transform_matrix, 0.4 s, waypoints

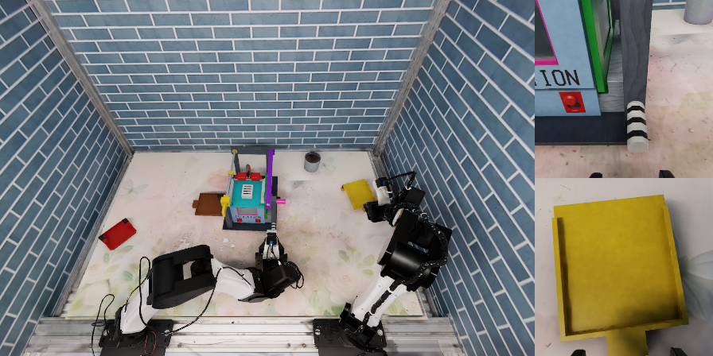R 403 -464 58, 72 14 -68, 18 -98 -1, 50. L 272 -88 40, 97 -3 -26, -3 -100 -2, 34. Camera -120 -86 875, 63 1 -78, 0 -100 -2
right matrix: 0.671 0.182 0.719 0.403 0.119 -0.983 0.138 -0.464 0.732 -0.007 -0.681 0.058; gripper: 0.050
left matrix: 0.259 -0.033 0.965 0.272 -0.024 -0.999 -0.028 -0.088 0.966 -0.016 -0.259 0.040; gripper: 0.034

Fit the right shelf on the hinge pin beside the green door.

right matrix: 0.644 0.256 0.721 0.409 0.178 -0.967 0.185 -0.464 0.744 0.009 -0.668 0.032; gripper: 0.051
left matrix: 0.263 -0.047 0.964 0.297 -0.013 -0.999 -0.045 -0.094 0.965 0.000 -0.263 0.035
